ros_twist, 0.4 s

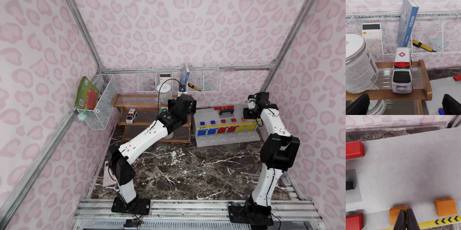R 534 -377 169, 57 0 -82, 1 -100 0, 0. L 445 45 368, 95 -1 -31, -2 -100 -1, 88. Camera -133 25 898, 66 9 -74, 8 -100 -5

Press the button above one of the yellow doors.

right_twist: {linear: {x: -0.011, y: 0.000, z: -0.023}, angular: {x: 0.02, y: 0.07, z: 0.02}}
right_gripper: {position: 0.000}
left_twist: {linear: {x: 0.010, y: 0.003, z: -0.003}, angular: {x: -0.01, y: 0.00, z: 0.02}}
left_gripper: {position: 0.089}
